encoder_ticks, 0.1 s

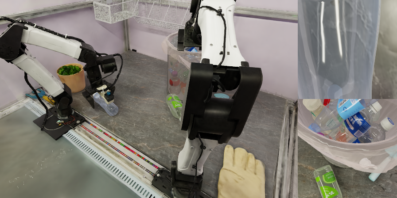R joints 26 80 99 -65 1 -4, 320 -155 334, 63 29 -72, 45 -89 4, 92. L joints -31 66 37 -57 3 71, 139 204 42, 0 -9 -100, -97 22 -2, 91. Camera -255 -355 577, 63 45 -63, 58 -82 0
2339,2957,3175,1303,2058,2007,92,1691,2802,2465,1404,2087,2854,91

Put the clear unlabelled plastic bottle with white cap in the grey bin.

2348,2924,3066,1354,2046,1972,92,1683,2829,2424,1497,2078,2849,92
